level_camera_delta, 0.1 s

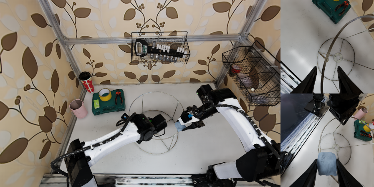R 177 629 337, -70 71 -12, -38 -22 90, 43. L -41 684 343, -23 83 50, 65 -25 72, 46. Camera 879, -3 75 66, 100 4 0

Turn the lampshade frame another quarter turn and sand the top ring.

R500500500500500500457 L496503496499502500473
